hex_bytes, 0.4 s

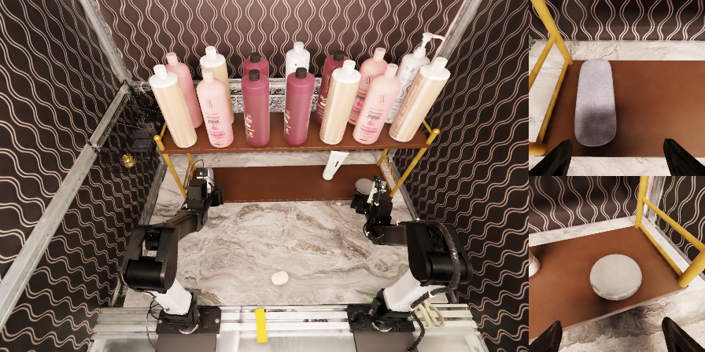R 407 820 541, 22 43 88, 97 4 -26, 92. L -235 795 566, -2 55 84, 100 -1 3, 82. Camera 907, -1 78 63, 100 2 0

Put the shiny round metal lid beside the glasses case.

80E7EF95F789709803000846A1A6186E1A1A873171
